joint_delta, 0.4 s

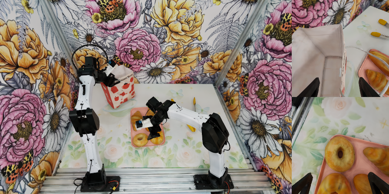R joints 44 115 92 -53 -30 -61, 252 57 107, -19 51 -84, 94 33 -1, 93. L joints 7 129 140 -63 42 42, 543 250 271, 51 -61 -60, -77 -64 -1, 64. Camera -137 72 888, 65 -2 -76, -2 -100 1

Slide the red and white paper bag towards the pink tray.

R500500500501500500500 L497505491495503500499
